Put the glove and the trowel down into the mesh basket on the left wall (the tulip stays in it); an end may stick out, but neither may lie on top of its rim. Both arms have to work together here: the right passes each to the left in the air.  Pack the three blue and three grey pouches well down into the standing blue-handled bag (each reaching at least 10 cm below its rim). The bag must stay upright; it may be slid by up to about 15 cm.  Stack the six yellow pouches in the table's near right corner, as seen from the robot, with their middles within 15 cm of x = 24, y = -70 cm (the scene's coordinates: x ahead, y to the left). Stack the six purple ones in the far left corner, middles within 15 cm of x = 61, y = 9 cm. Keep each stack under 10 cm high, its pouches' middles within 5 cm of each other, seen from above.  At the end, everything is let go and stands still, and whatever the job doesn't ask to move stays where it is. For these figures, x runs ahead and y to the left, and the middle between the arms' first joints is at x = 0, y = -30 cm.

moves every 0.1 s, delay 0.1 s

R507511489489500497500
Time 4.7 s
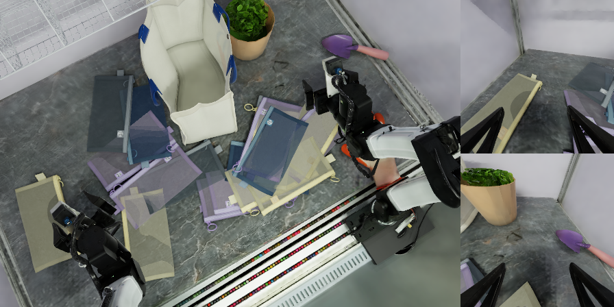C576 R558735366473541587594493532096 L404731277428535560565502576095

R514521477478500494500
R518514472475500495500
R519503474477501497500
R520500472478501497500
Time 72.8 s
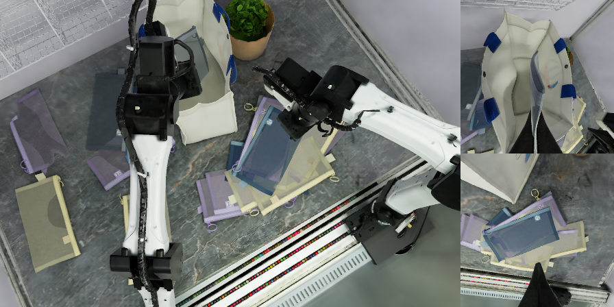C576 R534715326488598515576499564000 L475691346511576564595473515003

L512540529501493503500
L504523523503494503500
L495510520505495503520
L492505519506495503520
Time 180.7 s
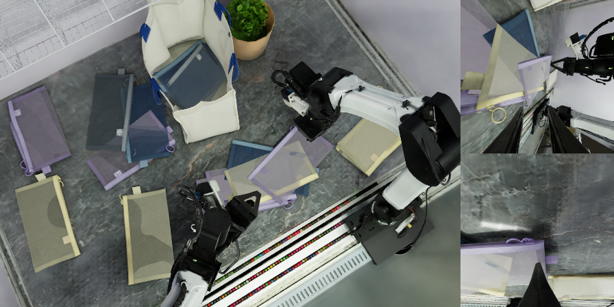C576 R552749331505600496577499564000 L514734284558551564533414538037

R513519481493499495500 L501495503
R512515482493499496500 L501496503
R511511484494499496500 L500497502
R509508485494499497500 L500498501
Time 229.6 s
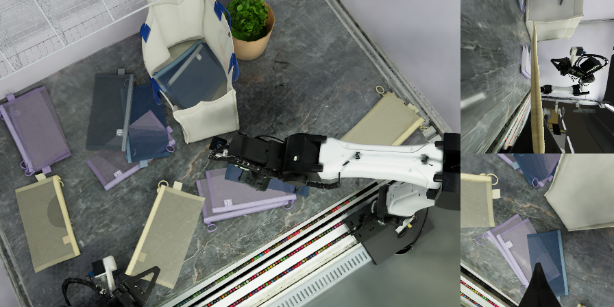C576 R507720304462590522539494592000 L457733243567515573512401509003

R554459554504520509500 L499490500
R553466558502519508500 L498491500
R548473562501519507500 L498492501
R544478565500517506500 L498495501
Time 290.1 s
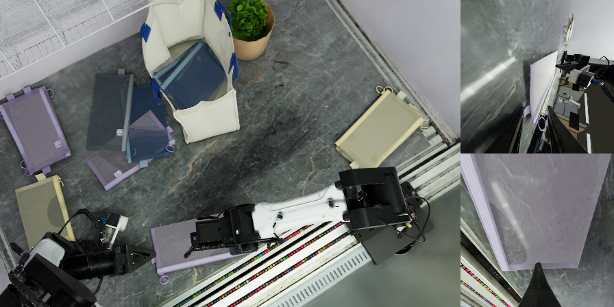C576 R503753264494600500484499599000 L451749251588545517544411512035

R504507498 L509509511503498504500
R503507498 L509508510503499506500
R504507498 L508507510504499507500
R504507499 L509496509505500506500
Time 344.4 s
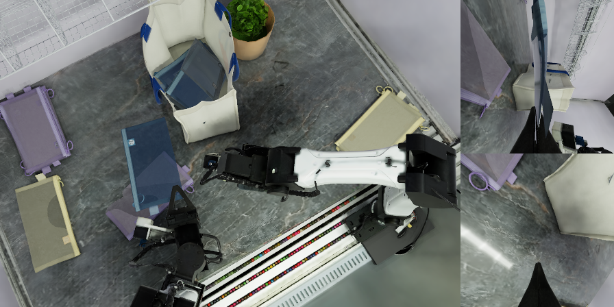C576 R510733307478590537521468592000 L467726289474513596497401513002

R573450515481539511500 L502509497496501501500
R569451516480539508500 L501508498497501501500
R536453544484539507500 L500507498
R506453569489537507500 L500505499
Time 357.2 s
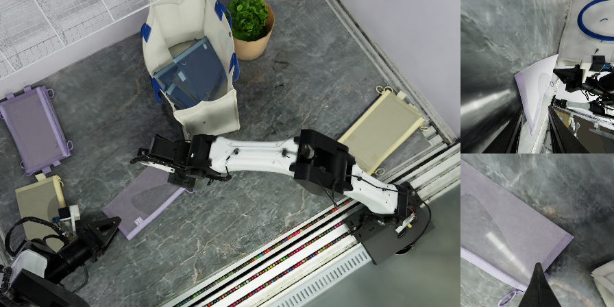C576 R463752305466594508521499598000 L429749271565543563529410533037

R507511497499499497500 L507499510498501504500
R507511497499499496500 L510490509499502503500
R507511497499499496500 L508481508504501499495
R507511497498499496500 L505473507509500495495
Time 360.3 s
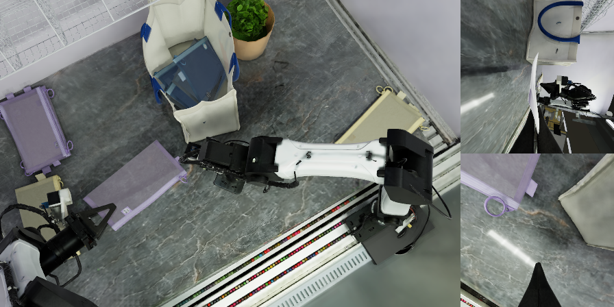C576 R496733300470594515538497592000 L432723277569528567519404520003

R574464514497521500500 L503498496
R576465519497521500500 L503499497
R573466525496521497500 L502499497
R570468529494520495500 L502500497
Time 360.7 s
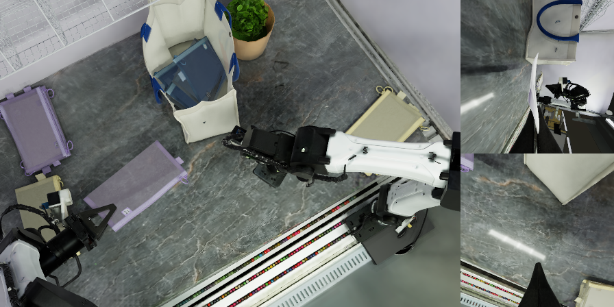C576 R521725305477596517556499583000 L433722277569527567519404519003

R543470549494521494500 L502502498
R520469565495520495500 L502503498
R499472550498512499500 L501503499
R496481525500504501500 L500502499
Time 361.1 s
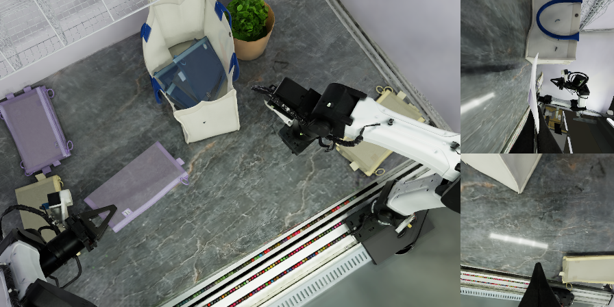C576 R534719323489598515576498565000 L433722276570528566520404520003

R499486500
R499485497502498503500
R496484500503498504500
R496484501503499504500
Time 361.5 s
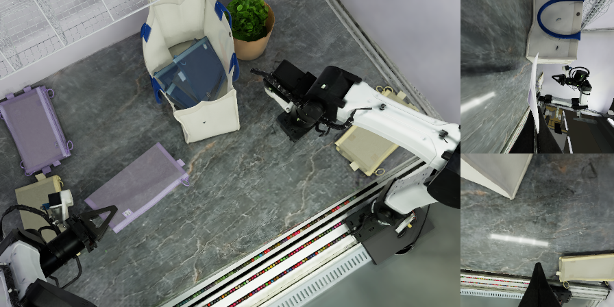C576 R535719326492599512577498564000 L433723276570529566520404520003

R496484501504499504500
R496486502503500504500
R498490501503500503500
R499495502
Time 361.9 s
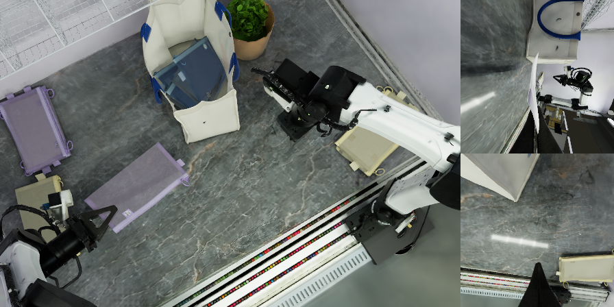C576 R534716326489598514576499565000 L433723276570529566520404520003

hold
hold
hold
L485494509502493502500
L470488518505486504500
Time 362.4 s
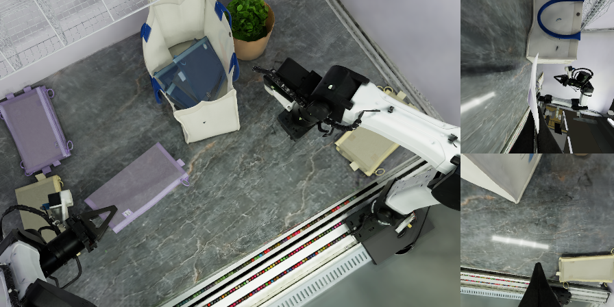C576 R534715326488598515576499565000 L433723276569529566520404520003

L462483521505482505500
L461480521505482504500
L463483521504483502500
L464487520503484501500
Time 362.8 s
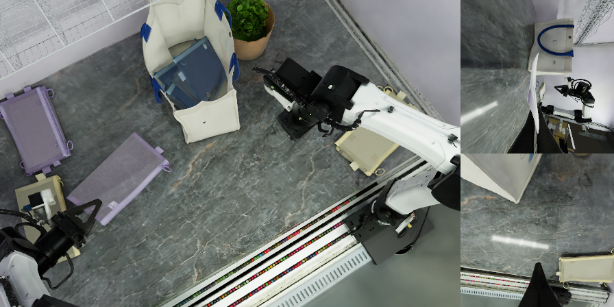C576 R534715326488598515576499565000 L424719280557532576524405522003

L465490520502485501500
L463490520502485502500
L462491521502485504500
L462492520502484505500
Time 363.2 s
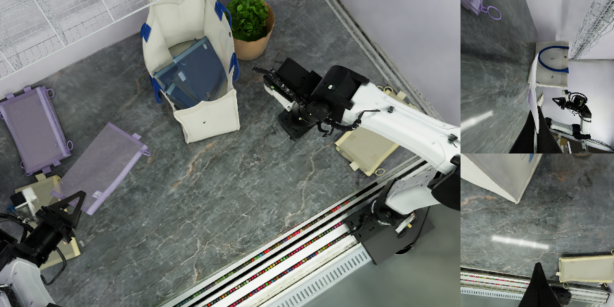C576 R534715326488598515576499565000 L415718285545532583519405526003

L462491520502483506500
L461490521503482506500
L461488521505482506500
L462487522506481507500
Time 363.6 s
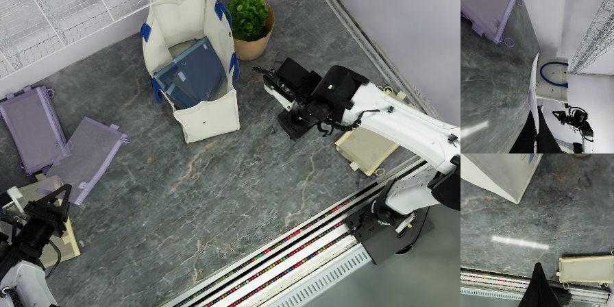C576 R534715326488598515576500565000 L406718289532534588516406531003

L464486522507481506500
L465485523508480506500
L466484524510480506500
L469485525511480506500
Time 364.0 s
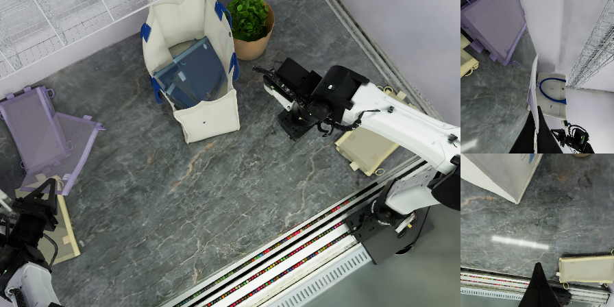C576 R534715326488598515576500565000 L397718292514534593511406532003

L470487526513479505500
L469491526514478504500
L467493526516476503500
L466492527517474503500
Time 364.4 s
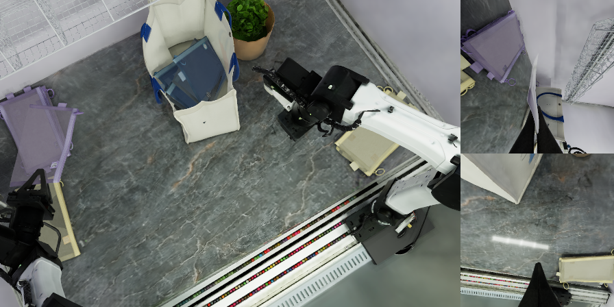C576 R534715326488598515576500565000 L390718298496528596506404528003

L464491529520472503500
L462490530522471504500
L464499531522472503500
L466503532521473502500
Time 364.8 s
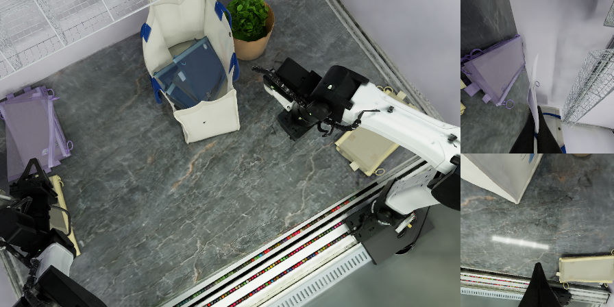C576 R534715326488598515576500565000 L382725306474520594498402521003

L474508530513480502500
L482513525505487501500
L488510518502493501500
L491510514500496501500
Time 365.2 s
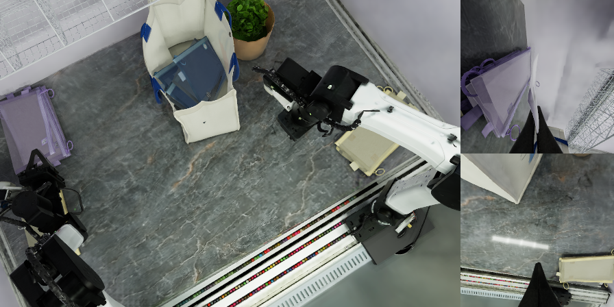C576 R534715326488598515576500565000 L376735314460519590491402517003

L495512511502498502500
L498513509503499503500
L500510508504499503517
L501506507504499503517
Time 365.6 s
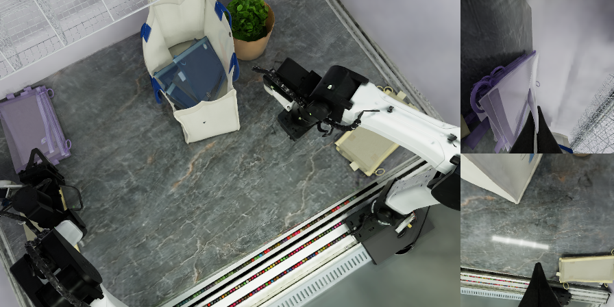C576 R534715326488598515576499565000 L374740315459522588490402519006

L501502507504499503512
L501495507505499504500
L503507503494499498500
L506521499482499492500
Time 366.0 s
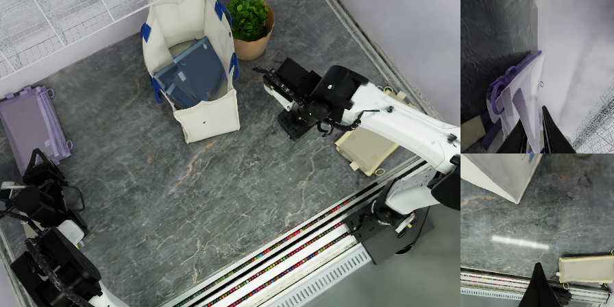C576 R534715326488598515576500565000 L375743315459524588488403521020

L507518498477500490500
L507511497476500489500
L504500501481500493500
L500488506486499497500
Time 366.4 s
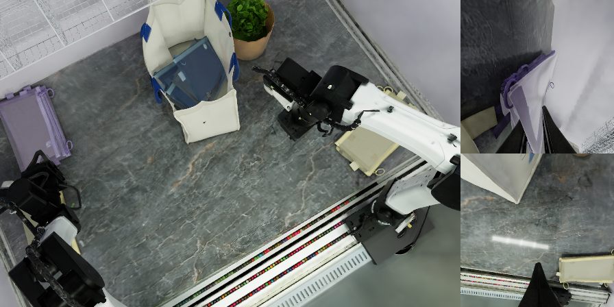C576 R534715326488598515576499565000 L375746314463543582479410538020

L500488507492499500500
L500488507496499502500
L500488506500500503500
L499488507501500504500
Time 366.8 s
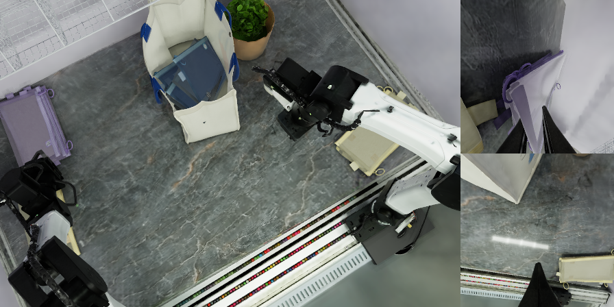C576 R534715326488598515576499565000 L376746314465554577475416547020

L498487507502499504500
L498487508502499504500
L498487508503500504500
L498488507503500504500
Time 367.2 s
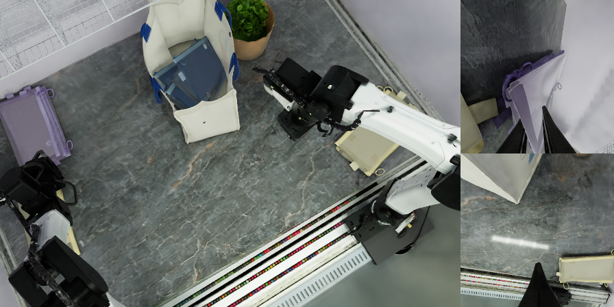C576 R534715326488598515576499565000 L376746314465555576475416548020

L497489505503500503500
L496489504503500503500
L496489503503500503500
L497491503503500503500
